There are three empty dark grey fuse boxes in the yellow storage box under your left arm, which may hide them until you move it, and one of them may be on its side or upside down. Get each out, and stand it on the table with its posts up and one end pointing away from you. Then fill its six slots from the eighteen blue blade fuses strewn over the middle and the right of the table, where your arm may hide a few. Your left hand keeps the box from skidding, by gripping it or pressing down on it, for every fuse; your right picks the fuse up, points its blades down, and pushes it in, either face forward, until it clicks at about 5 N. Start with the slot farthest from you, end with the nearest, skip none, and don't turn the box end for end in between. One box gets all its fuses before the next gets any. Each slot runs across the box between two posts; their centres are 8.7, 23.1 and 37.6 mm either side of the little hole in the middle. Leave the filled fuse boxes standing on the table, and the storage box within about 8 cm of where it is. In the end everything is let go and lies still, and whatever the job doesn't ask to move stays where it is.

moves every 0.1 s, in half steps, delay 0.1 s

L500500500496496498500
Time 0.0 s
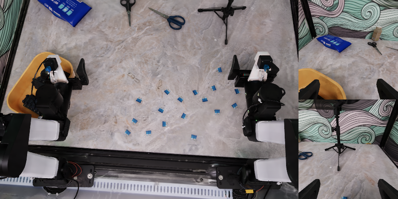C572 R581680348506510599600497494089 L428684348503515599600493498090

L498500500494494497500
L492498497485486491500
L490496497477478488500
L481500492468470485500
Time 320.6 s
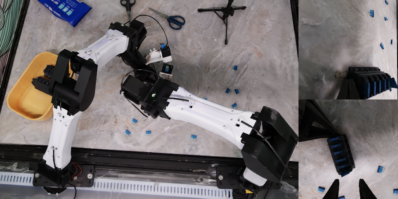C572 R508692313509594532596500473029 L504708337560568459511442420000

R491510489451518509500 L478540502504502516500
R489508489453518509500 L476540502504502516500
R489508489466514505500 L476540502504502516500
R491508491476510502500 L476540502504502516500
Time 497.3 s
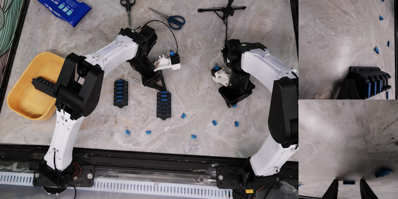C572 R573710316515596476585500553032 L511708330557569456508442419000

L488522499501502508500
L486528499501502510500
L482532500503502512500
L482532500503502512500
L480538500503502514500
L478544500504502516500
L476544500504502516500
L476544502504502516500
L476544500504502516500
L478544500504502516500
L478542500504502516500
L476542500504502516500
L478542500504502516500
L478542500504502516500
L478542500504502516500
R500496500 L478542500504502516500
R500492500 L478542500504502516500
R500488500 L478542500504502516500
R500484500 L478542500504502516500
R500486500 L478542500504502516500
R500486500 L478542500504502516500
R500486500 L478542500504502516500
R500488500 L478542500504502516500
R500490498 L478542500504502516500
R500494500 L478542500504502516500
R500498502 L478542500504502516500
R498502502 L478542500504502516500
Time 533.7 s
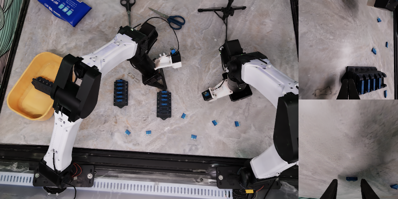C572 R576708327526596506474501597035 L511705331557571458507445417000

R497512506 L499522492492500501500
R499512506 L499524492492500501500
R498512504 L499528492492500501500
R498510502 L499530492490500503500
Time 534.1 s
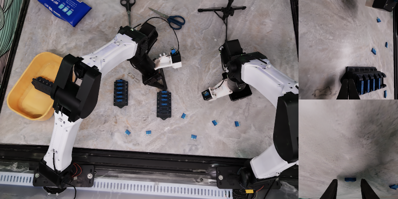C572 R576709328526596507474500597035 L511705331557570458507445417000

R498506500 L497530492490500503500
L499528492492500503500
L499524492492500501500
L499522492492500501500
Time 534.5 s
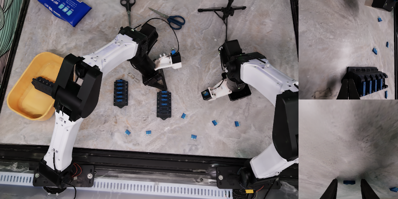C572 R576709328526596507474500597035 L511706331557570458507445417000

L497522492492500501500
L497520494494500501500
L494520497496500504500
L492520499501500506500
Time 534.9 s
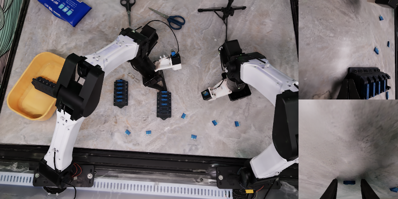C572 R576710328526596506474500597035 L511708330557570456507442419000

L492516501
L488522501501500508500
L486528501503500510500
L482532502503500512500
L482532502503500512500
L480538504503502514500
L476542504504502516500
L476542504504502516500
L476542504504502516500
L476542504504502516500
L476542504504502516500
L476542504504502516500
L476542504504502516500
L476542504504502516500
L476542504503502514500
L476542504503502514500
R500500500500502500472 L476542504504502516500
R500500500500502500472 L478542502504502516500
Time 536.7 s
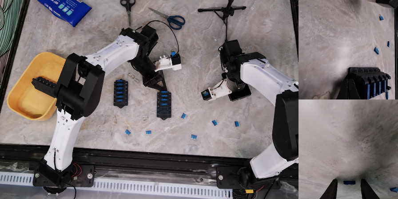C572 R576710328526596506474501597028 L511708330557569456507442419000

R500500500500500500487 L478542502503502514500
R500498500500500500491 L476542504503502514500
R500500500500500500491 L476542504503502514500
R500500500500500500491 L478542502503502514500
R500494500502504504490 L478542502504502516500
R498490500505506506490 L478542502504502516500
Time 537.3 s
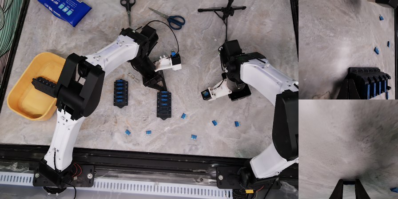C572 R576710328526596506475500597017 L511708330557569456507442419000

R492476499512514515490 L476542504503502514500
R488462497518524522490 L476542504503502514500
R479448494525532530490 L476542504504502516500
R472440497529536533490 L478542502504502516500
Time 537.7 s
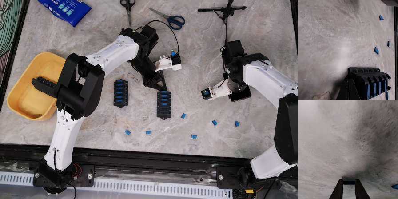C572 R575708327522597508482496598017 L511708330557569456507442419000

R461442494530536535490 L478542502503502514500
R455448490530538535490 L476542504503502514500
R448450487530540535490 L476542504503502514500
R443452488530540537490 L478542502504502516500
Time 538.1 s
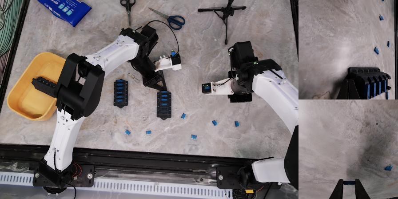C572 R571700324510598518501482598017 L511708330557569456507442419000

R431452491532540537490 L478542502503502514500
R427452491532540539490 L478542502503502514500
R423454494534542539490 L476542504504502516500
R421452496536542541490 L478542502503502514500
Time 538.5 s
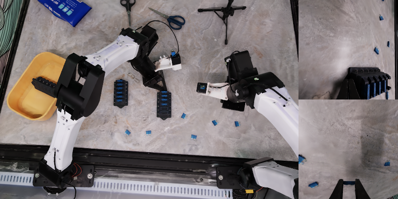C572 R562695319500596528521473594017 L511708330557569456507442419000

R419454496536544541490 L478542504503502514500
R419452498536546541490 L476542504504502516500
R422454502538548540490 L476542504504502516500
R422454504540550540490 L476542504503502514500
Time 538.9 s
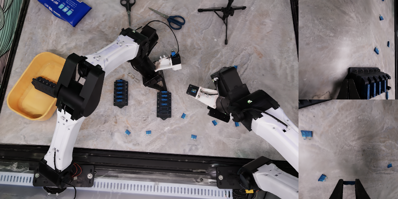C572 R550692313491591539541467585017 L511708330557569456507442419000

R424454505540552542490 L476542504505502514500
R423450510543554544490 L478542504505502514500
R425448513543556546490 L478542502503502514500
R425448513543556546490 L478542504505502514500
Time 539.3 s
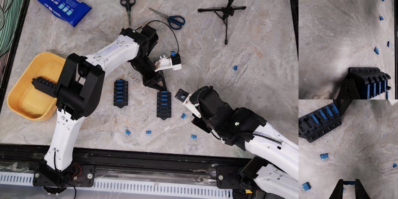C572 R538690308487584552558464573017 L511708330557569456507442419000

R429450515543556548490 L476542504505502514500
R431456515543556548490 L478542502503502514500
R433456517543556550490 L478542504505502514500
R433454517543556552490 L478542502503502514500
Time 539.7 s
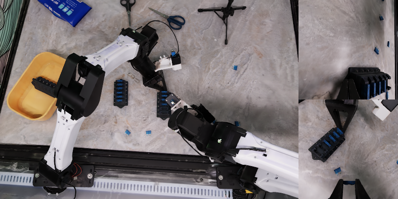C572 R527688305488575566575464555017 L511708330557569456507442419000

R436450520544556554490 L476542504505502514500
R434442523546554558490 L476542504505502514500
R438440524546552560490 L476542504505502514500
R444444524546550560490 L478542502503502514500
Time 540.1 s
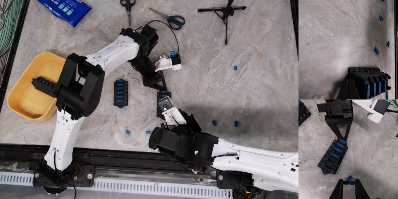C572 R519689304495563577589468532017 L511708330557569456507442419000

R454452525546548558490 L478542502503502514500
R460456526546548556490 L478542502505502514500
R469464527541540550490 L476542504505502514500
R475470529537534545490 L476542504505502514500
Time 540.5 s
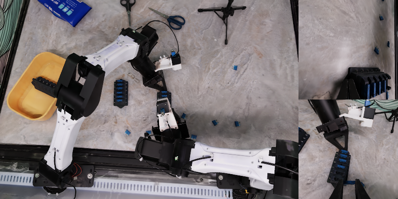C572 R514689305502550587598480509017 L511708330557569456507442419000

R483480528528524535490 L476542504503502514500
R482488526523516528490 L478542502505502514500
R482482524518510524490 L478542502503502514500
R486486521516506519490 L478542502505502514500
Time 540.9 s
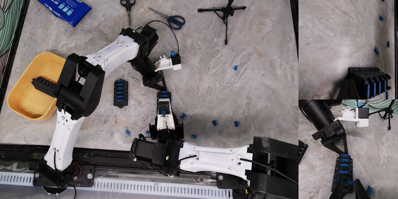C572 R512691307505544590599490499017 L511708330557569456507442419000

R492490521516506515490 L476542504505502514500
R496496520515506511490 L476542504503502514500
R494496519513504509490 L476542504503502514500
R496494519513504507490 L478542502505502514500
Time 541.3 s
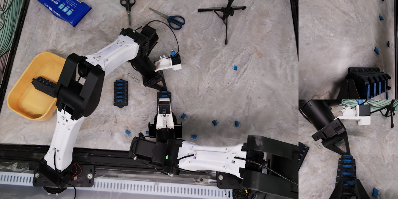C572 R511694308505543590600494498017 L511708330557569456507442419000

R494488517513504507490 L478542502505502514500
R495488515513504507490 L478542502503502514500
R495490513513504507490 L476542504503502514500
R497488512513504505490 L478542504505502514500
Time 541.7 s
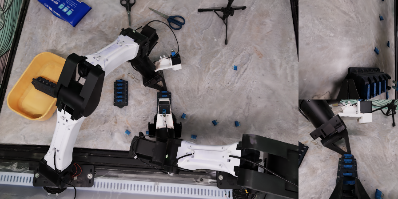C572 R511695309504542590600495497017 L511708330557569456507442419000

R497486512513504505490 L478542502505502514500
R497482512513504505490 L478542502505502514500
R497480512513504505490 L476542504505502514500
R499480512513504505490 L476542504503502514500
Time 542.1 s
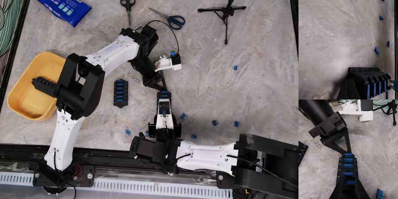C572 R511696309504542590600496497017 L511708330557569456507442419000

R499480512513504505490 L476542504505502514500
R499482510510504503490 L478542502505502514500
R499486506506502503490 L478542502504502516500
R498492504 L478542504505502514500
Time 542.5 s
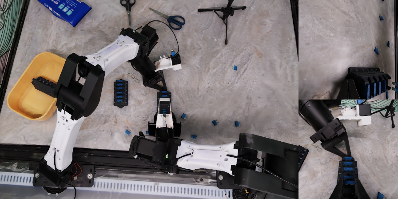C572 R511695310505539592600497496017 L511708330557569456507442419000

R498494502 L476542504505502514500
L476542504505502514500
L476542504505502514500
L478542504505502514500
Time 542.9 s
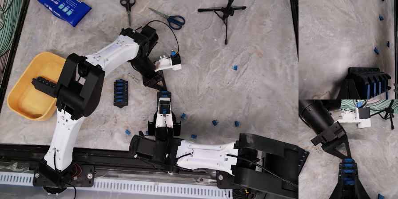C572 R511694311505537593600498496017 L511708330557569456507442419000

R500500498 L478542502505502514500
R500502498 L478542502505502514500
R500506496 L476542504505502514500
R500510496 L476542504505502514500
R499510494 L476542504505502514500
R499510494 L478542502505502514500
R499510494 L478542502505502514500
R500510496 L476542504505502514500
R498508496 L476542504505502514500
R498508496 L476542504503502514500
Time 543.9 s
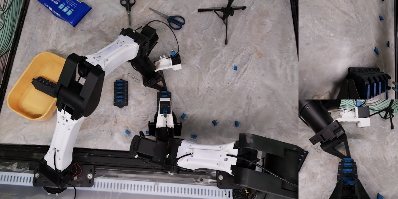C572 R511695311505538593600497496017 L511708330557569456507442419000

R498508496 L478542502504502516500
R498508496 L478542504505502514500
R500506498 L478542502505502514500
R500504498 L476542504505502514500
L476542504505502514500
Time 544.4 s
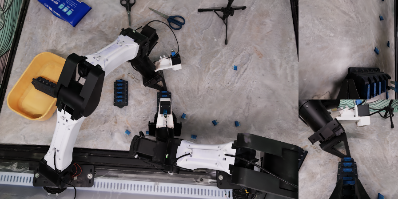C572 R511695311505538592600498495017 L511708330557569456507442419000

L476542504505502514500
R498502496 L478542504505502514500
R498502496 L478542502505502514500
R498502496 L478542502505502514500
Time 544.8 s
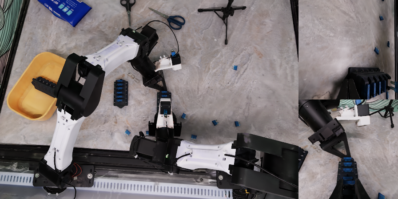C572 R511695310505538592600499495017 L511708330557569456507442419000

R498500496 L476542504504502516500
L476542504504502516500
L476542504505502514500
L476542504505502514500
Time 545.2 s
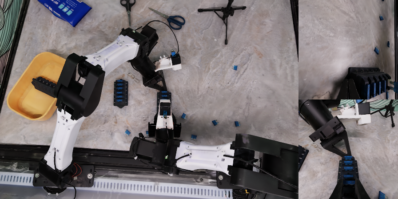C572 R511696310505538592600499495017 L511708330557569456507442419000

L476542504505502514500
L478542502505502514500
R496498500 L478542502505502514500
R496496500 L476542504505502514500
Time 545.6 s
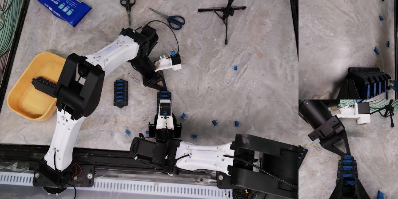C572 R511696310505538592600498495017 L511708330557569456507442419000

R496496502 L476542504505502514500
R498496502 L476542504506502516500
R498498500 L478542502505502514500
L476542504505502514500
R498500502 L476542504505502514500
R500502502500498498490 L476542504505502514500
R500506502 L478542504505502514500
R502510500500498496490 L478542502505502514500
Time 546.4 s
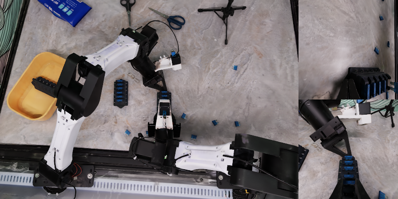C572 R511696310505538592600498495017 L511708330557569456507442419000

R502514500 L478542502505502514500
R504518500497500494490 L476542504505502514500
R504518500497498494490 L476542504505502514500
R504516500 L476542504505502514500
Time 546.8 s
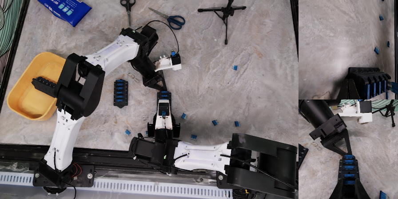C572 R510697310505538592600497496017 L511708330557569456507442419000

R502514500 L478542504505502514500
R504516500496498496490 L478542502505502514500
R504516500495498494490 L476542504505502514500
R504512500496498496490 L476542504505502514500
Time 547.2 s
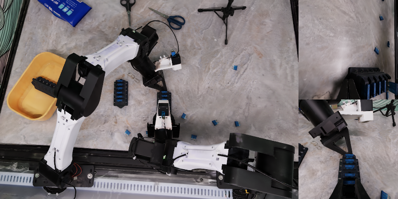C572 R510698310505538592600497496017 L511708330557569456507442419000

R504512500496498496490 L476542504505502514500
R504512500 L478542502505502514500
R504512500 L478542502505502514500
R504512498 L478542502505502514500
R504510498 L476542504505502514500
R502508498 L476542504505502514500
